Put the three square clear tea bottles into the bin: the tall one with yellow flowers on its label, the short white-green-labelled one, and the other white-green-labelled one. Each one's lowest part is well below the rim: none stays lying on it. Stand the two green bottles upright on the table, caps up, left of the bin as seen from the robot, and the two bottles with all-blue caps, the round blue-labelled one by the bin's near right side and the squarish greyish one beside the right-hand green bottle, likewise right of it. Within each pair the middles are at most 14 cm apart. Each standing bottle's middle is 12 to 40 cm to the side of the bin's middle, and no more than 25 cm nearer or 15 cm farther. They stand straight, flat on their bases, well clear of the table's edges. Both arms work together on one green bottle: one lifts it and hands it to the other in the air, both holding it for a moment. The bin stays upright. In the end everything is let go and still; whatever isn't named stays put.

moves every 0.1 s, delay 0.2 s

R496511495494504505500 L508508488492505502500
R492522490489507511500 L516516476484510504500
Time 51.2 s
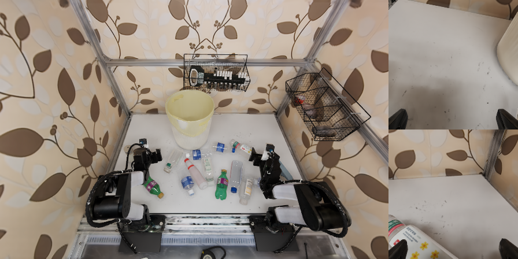C551 R593694367519521596598498481094 L436706372500551586599486509093

R478523484485509516500 L527514462479518508500
R470519481485510518500 L537508453477524509500
R463513477485509517500 L541501449477528511475
R465514472484509515500 L541499446476529511475
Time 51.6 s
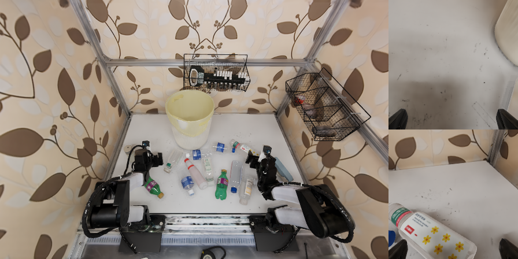C551 R587699364517531593598505480094 L440709365505562578600491501093

R467514466483509511500 L538499448477529511487
R469512463483508508500 L534500450478527511500
R471509460483507505500 L526498464484521508500
R474506457483506503500 L520494477491515505500
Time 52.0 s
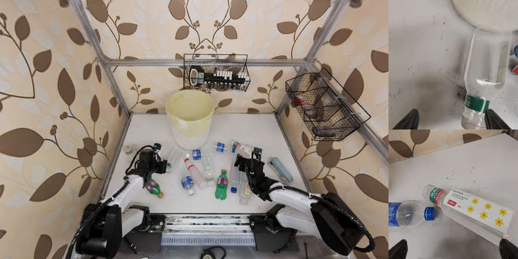C551 R569700357510545589596518480094 L453706352518576562597499474069

R477504454483505500500 L511493488495509502500
R479504451483505497500 L506493494498505501500
R483505448482505493500 L504492498500503500500
R486505446483506491500 L504492500
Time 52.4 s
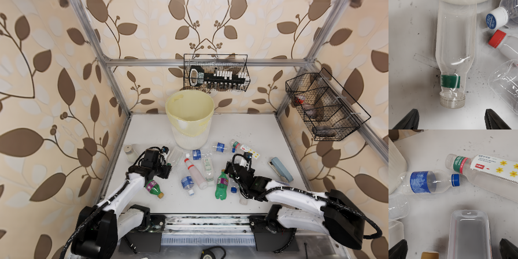C551 R553700345502560580596522481094 L459706345521584550592500461069

R489503444484507488500 L504492501502503500500
R490501443486508486500 L504491502502502499500
R491501445489509486500 L503492503502502499500
R492500447491509486500 L502494502
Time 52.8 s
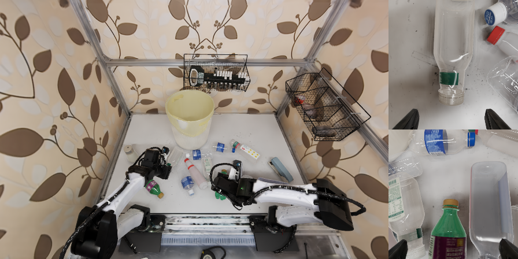C551 R540701328503573569597514481094 L459706344521584549592500460069

R497500460495507488500 L501498500
R498499472498504490500
R507497486500503492500
R511496494501502493500
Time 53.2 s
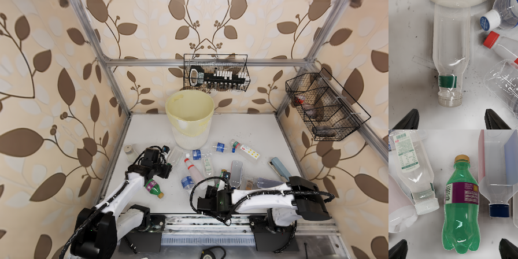C551 R530703312510578561597505478094 L460704345523583550591500458069

R513495499501502493500
R512495500501501493500
R511495500501501493500
R511495500501501494500
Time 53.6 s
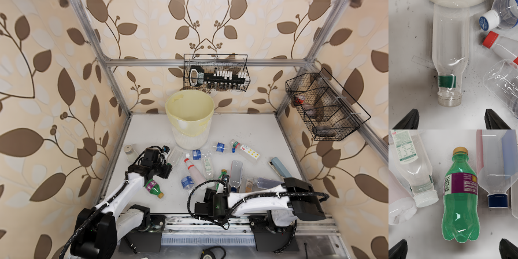C551 R530703310512579561597504476094 L460704345523583550591500458069

R510496500501500494500
R508497500501500495500
R505498500501500497500
R502498501
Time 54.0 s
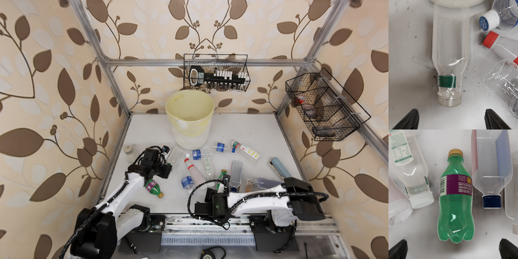C551 R531702310515578560597501475094 L460704345523583550591500458069

hold
hold
hold
hold
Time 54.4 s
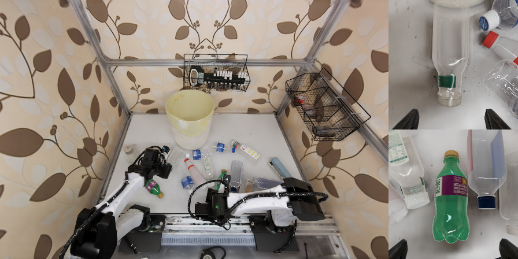C551 R533702309517578560597498475094 L460704345523583550591500458069

R494507504501499503500 L502503508503501500500
R489514505501498505500 L503505517506502499500
R489529509501498505500 L503520522507502499500
R492543512501498503500 L503533522506502499500
R498545512500499501500 L501539516503500499500
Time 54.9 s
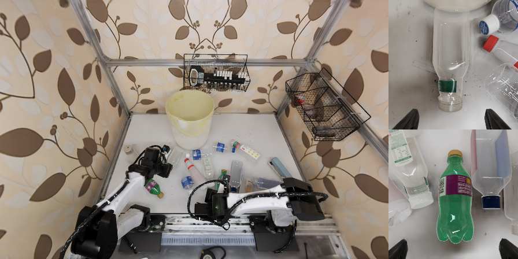C551 R531703310515578561597501476094 L460705347524582552590501457069

R499540511500500501500 L500534512502500499500
R500528508500499501500 L500523509502500499500
R503520506500499500500 L500518504501500500500
R503512504 L500511502
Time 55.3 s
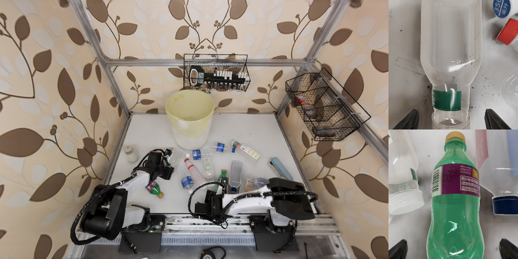C551 R532716312517578561597499475094 L460718349524584549590500456069

R502508504 L499506501
R501506503 L499503501
R502505503 L499503501
R503505503 L499504500
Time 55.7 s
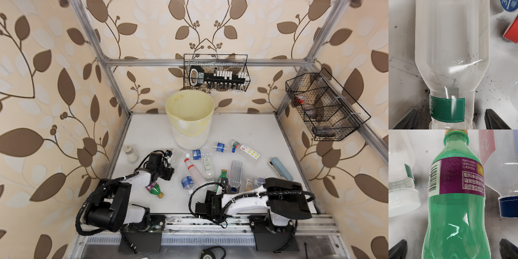C551 R532718313516578561597499476094 L460721349524583550590500456069

R504505502 L499504499
R503504502500500499460 L499504499
R501502501500500500460 L499503499
R503490501501499498475 L499502500500500500460
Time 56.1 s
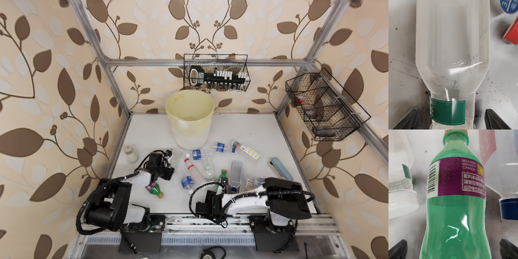C551 R533719313516578561597499476085 L461721350524583550590500456069

R507478501501499495491 L499501500500499500460
R496455501504493499492 L497496492495500502479
R482433502508488506492 L496491484491501503491
R462423497515479516490 L494474475490508508491
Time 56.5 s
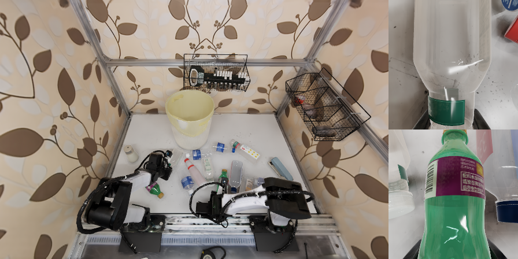C551 R534718314518577561597496477059 L460722349524583550590500456039

R451425490520473521490 L492458470492514511491
R455441484520473520490 L494446469499526515490
R458452483518477519490 L496446465502535519490
R472469487512485514490 L505443472508539519490
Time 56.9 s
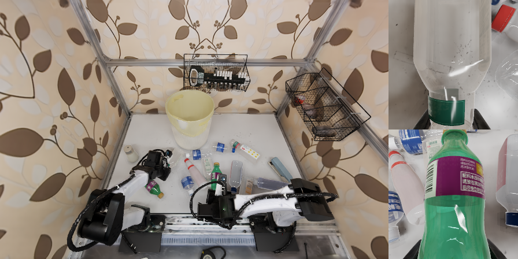C551 R523698312493569572599513498058 L459713345523586545586504449039

R481479489507490510490 L515437483513540517490
R489486494504495507490 L523426497519537513490
R493488496502497506490 L527419505523534510490
R495489497501499506490 L526417512525529510490
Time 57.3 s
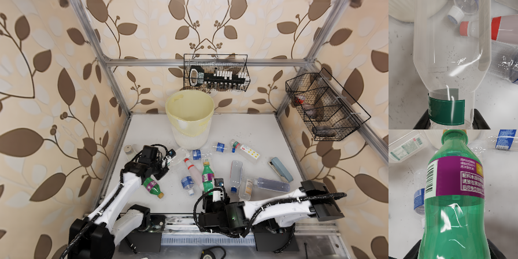C551 R516691308474559576596521516058 L461693341526584548561524425039

R496490497501499506490 L524416515527526510490
R497490497500499506490 L520417523528520512490
R497490497500499506490 L516419529529515514490
R497491498500499505490 L512421538529509517490
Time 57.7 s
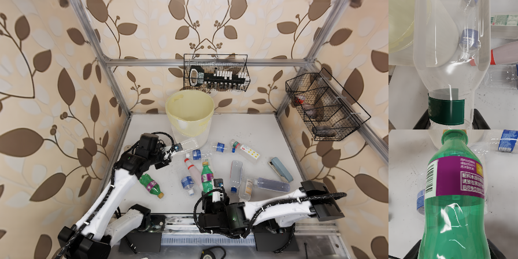C551 R515690308473558577596522518058 L470667347536571560535550420039

R498495499 L509420544531505518490
L506420552532499519490
L503420556532495520490
L500424561531490520490
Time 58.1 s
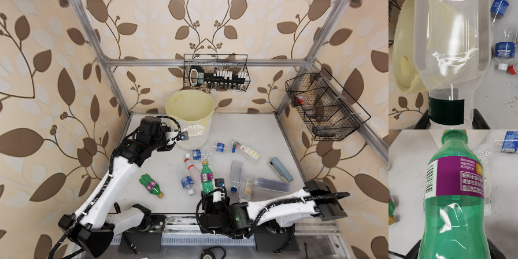C551 R514688307469556577595527518058 L474645359534559573515574434039

L497427563530486520490
L495436561527483519490
L495443558524482518490
L498456545519485512490
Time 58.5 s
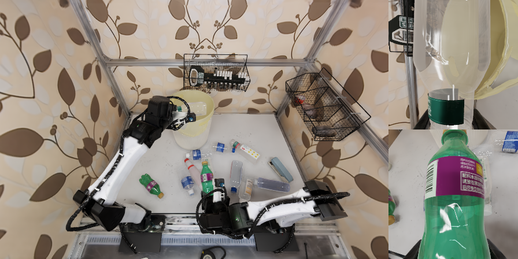C551 R514688307469556577595527518058 L477628380518543588501590456039

L500466533514488507490
L500474515510493503490
L499475505508495500490
L499477498507497498490
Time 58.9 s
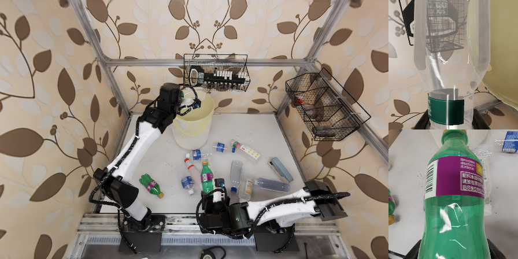C551 R514688307469556577595527519058 L477621395502533594491594468039

L500477497507498497490
L501480497506499497490
L501480497506499497490
L501482497505499497490
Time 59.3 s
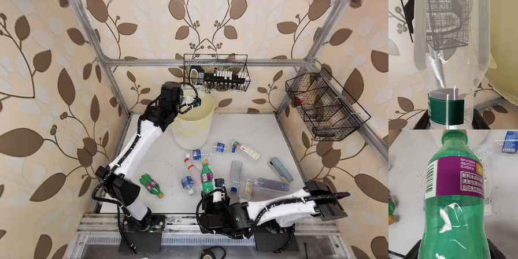C551 R514688307469556577595527519058 L477620397499531595490595469039

L500486498504499498490
L499493498
L499498499
hold
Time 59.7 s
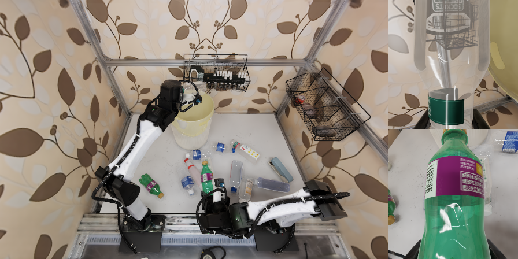C551 R514688307469556577595527519058 L477616396499526596492596474039

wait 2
L504516503493505506490
L508531507486509512490
L512552517478514519490
L515573527471517523490
L511588535468517525490
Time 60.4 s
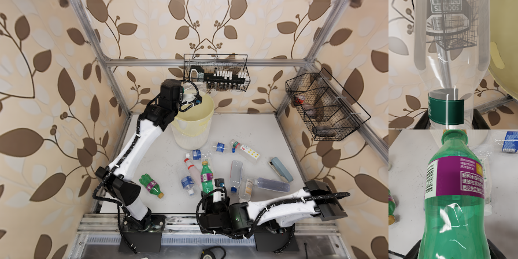C551 R514688307469556577595527519058 L478616397501529596487595471039

L508592535467516524490
L506589532471514521490
L505583530475513519490
L502584525476512518490
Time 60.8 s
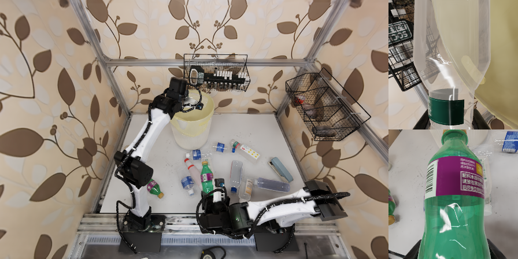C551 R514688307469556577595527519058 L482636409504552585464580453039

L501586523477511518490
L497591514475511518490
L494595507473512518490
L491590498473512516490
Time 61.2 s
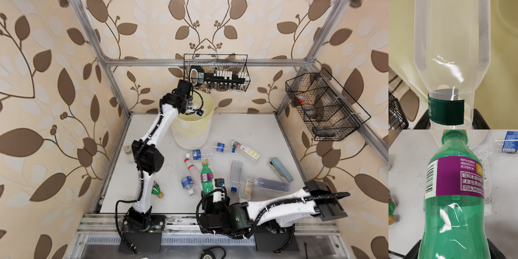C551 R514688307469556577595527519058 L484657419502567574448564444039

L489584493474512514490
L488568491478509510490
L490552492483506507490
L492535493487504504490
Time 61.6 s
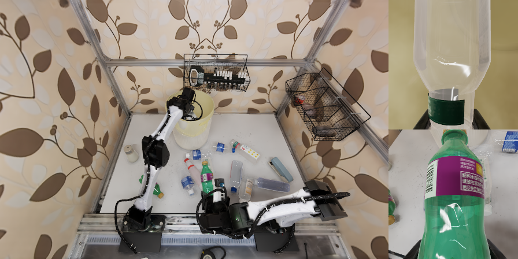C551 R514688307469556577595527519058 L483680421497580559434543438039

L493524492490503503490
L493520492491502502490
L493521491491502502490
L492521491491502502526
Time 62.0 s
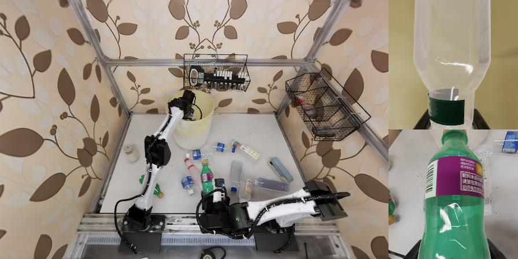C551 R514688307469556577595527519058 L483685422496583555431538438039

L493521491491502502526
L495501495499496498518
L500479500507491493500
L508444496515485483500
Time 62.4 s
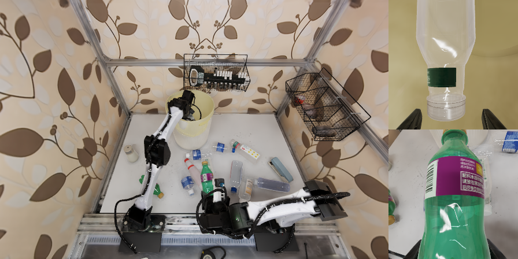C551 R514688307469556577595527519058 L482687421496585553431536438063

L515401495525479473500
L521377487526475460500
L529374481523474451500
L534393472513476444500
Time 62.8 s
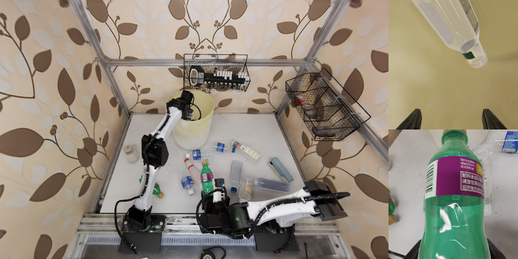C551 R514688307469556577595527519058 L482680419498582558445547431063

L536413468504479439500
L537427461494482437500
L537429454489485435500
L535439442481488437500
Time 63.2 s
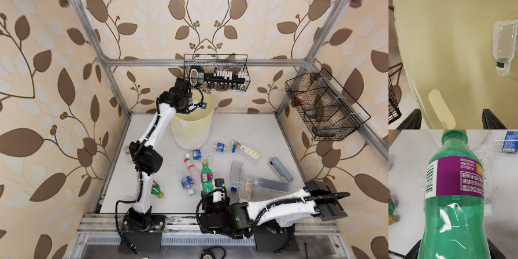C551 R514688307469556577595527519058 L489650412519568571492573432063

L533450432474491440500
L529470426467493446500
L527487425463494451500
L522506424460495458500
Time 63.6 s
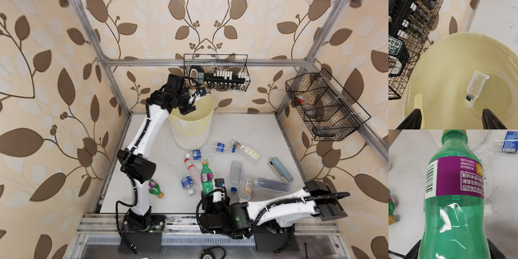C551 R514688307469556577595527519058 L497636397545563563539550422063

L518514424460496463500
L514518425460496467500
L511518426461495469500
L509520427461494470500
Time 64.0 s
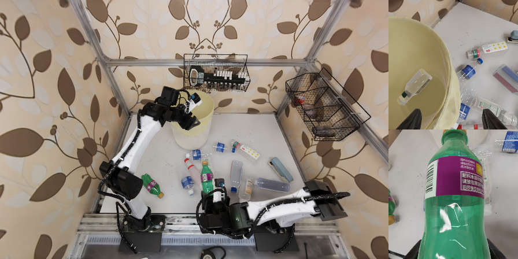C551 R514688307469556577595527519058 L500644373564566540556496417063

L507521429460493472500
L508522433458493472529
L509523438456493473529
L508527440457494476515
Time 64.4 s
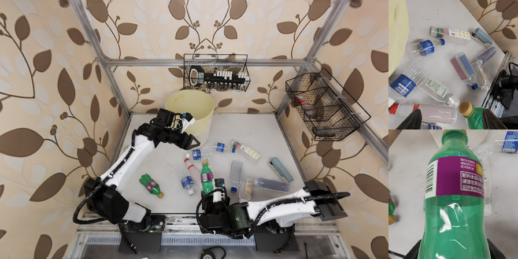C551 R514688307469556577595527519058 L500657350577562518556449435070

L506529441459496479500
L504523451470499485500
L503516462480501490500
L504501479491502492500
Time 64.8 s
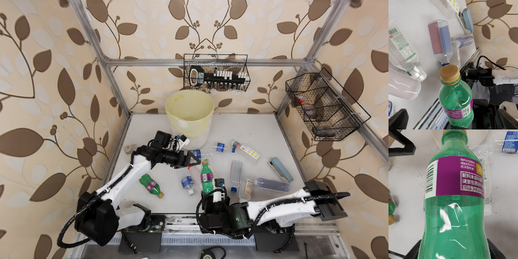C551 R514688307469556577595527519058 L499672330586551499549417473092

L504495489497502494500
L505491494500502495500
L504491495502502496500
L504492495502502496500
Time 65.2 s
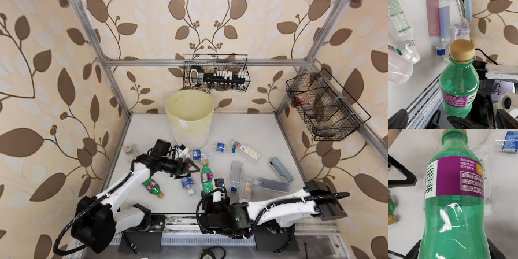C551 R514688307469556577595527519058 L499676324588547493545412486092

L503493495502502497500
L503495496501501497500
L501498497
hold
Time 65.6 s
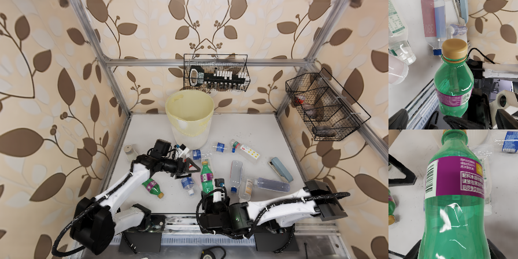C551 R514688307469556577595527519058 L500675324589545493543411484092

hold
hold
hold
hold
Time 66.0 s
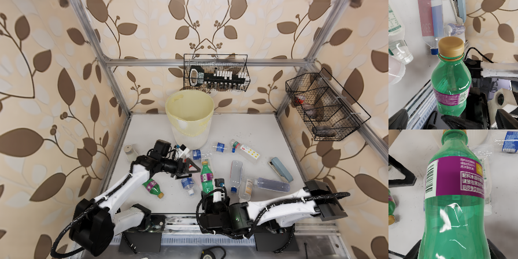C551 R514688307469556577595527519058 L500674323590543492542411484092

L507501506502499500500
L514502511504497500500
L526508511504496500500
L535516513503495500500
L535520509501495501500
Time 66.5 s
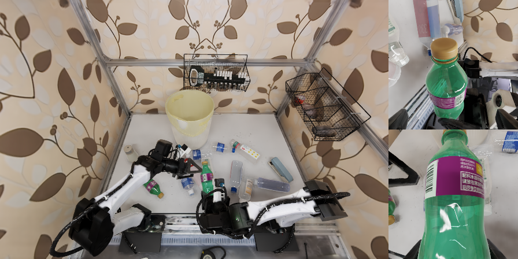C551 R514688307469556577595527519058 L503674323590542492540410482092

L533519509501495501500
L523513507501496501500
L516511506501497502500
L508508507501496502500
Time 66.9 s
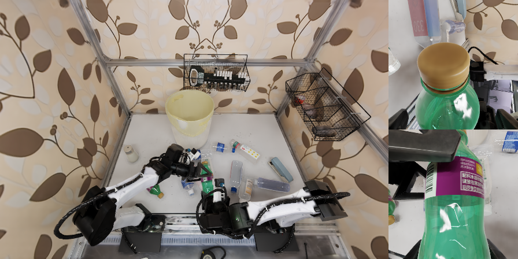C551 R514688307469556577595527519058 L513680321590543489541410483092

L504506508501496502500
L502506508501496502500
L501506508501497502500
L501506507501497502500
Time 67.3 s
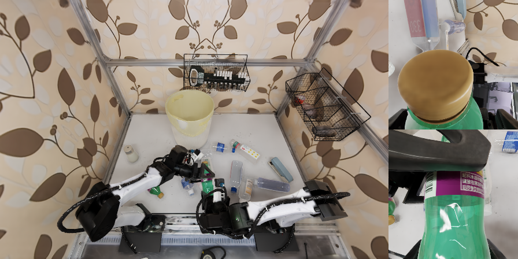C551 R514688307469556577595527519058 L516681320590543490541410483092

L501506507501497502500
L500505506501498502460
L500503504501498501460
L500502502501499501475
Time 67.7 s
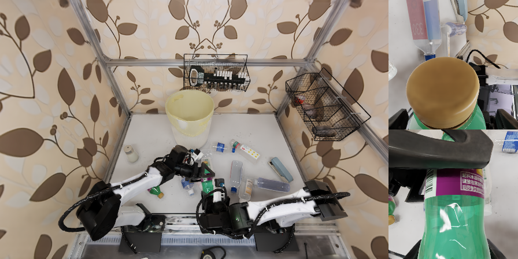C551 R514688307469556577595527519058 L516682321590544491542411483083

L500501502501500500491
L500501502501500500492
L500500501501500500492
hold
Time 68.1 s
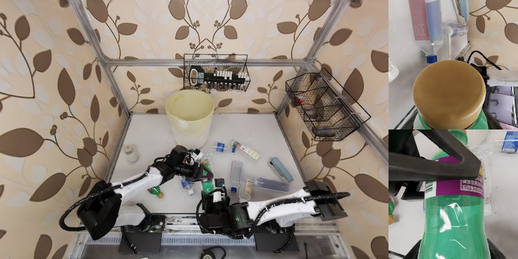C551 R514688307469557577595526519058 L516682322589544492542411484057

R499500500500500500536
R499500500500500500536
R508497494500501496523
R517495488500501493500
R522487478500494482500 L490497496500502500490
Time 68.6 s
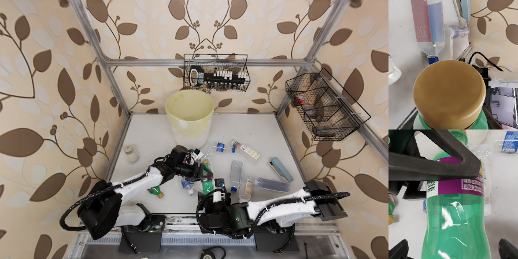C551 R514688307469557576595526519092 L516683322589545493543411483057

R525480473501487474500 L480496494500504501490
R522481478500477465500 L464488507507500501490
R521488485499470458500 L452479520514496499490
R522495493498466454500 L447474537524491499490
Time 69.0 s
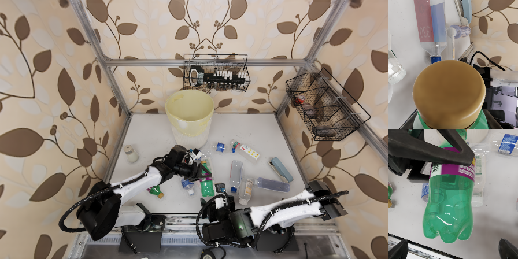C551 R518684299470561574595513528092 L513683323589546494544412482057

R520498495497462454500 L448472547532488500490
R519500498496460456500 L452475554536488503490
R518500497495458459500 L453477559538487506490
R517499497495456462500 L454479564540486510490
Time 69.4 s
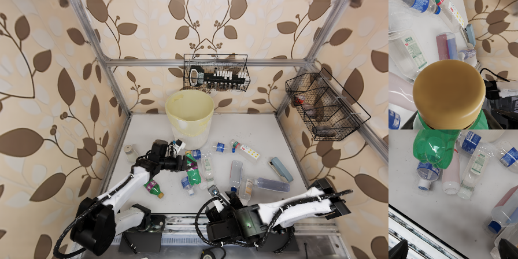C551 R523682297475573564580478556092 L495678337587545518549418469057

R516499496494454464500 L454479569541486513490
R515500497494452467500 L453481571541486516490
R514500498493451469500 L451481572542486518490
R514501499493450472500 L449481570542487521490
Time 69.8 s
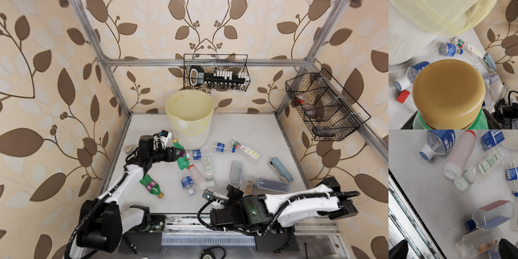C551 R528682297480583552541459581092 L480677355578543546562437454057

R513502500493449474500 L449481569543487523490
R513504502493449476500 L452488563541488525490
R513507504493448478500 L455494559539489525490
R515511508493449479500 L466506544531492521490
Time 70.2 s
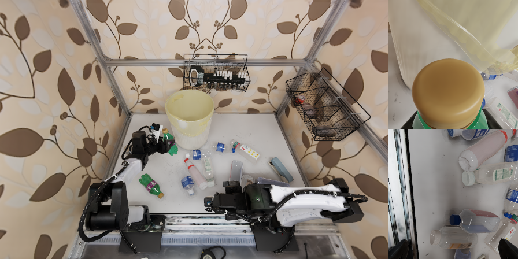C551 R533683300484590540491459591092 L465680375561538569579468448057

R517516511492449480500 L475518530522495516490
R518522513492450481500 L486523514511497509490
R518525515491450482500 L493522505504498503490
R516527516490450484460 L496508502503499501490
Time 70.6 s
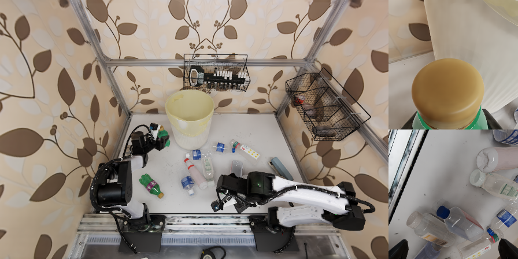C551 R539685306489595530446469579092 L455688387550532581586495449057

R513528519490451485460 L497499502503499500490
R509530517489455487476 L497495503503499500490
R506530516488459488500 L497496502
R503524510489471492500 L497497502
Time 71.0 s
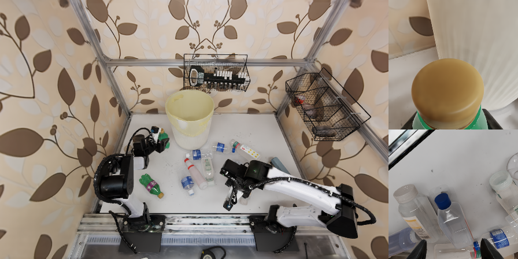C551 R546693314497598520416487552053 L455693388549531582586498449057

R502518506491482495500 L497498501
R500511500493489498500 L497499501
R500508496494494499500 L498499501
R500506495494496499500
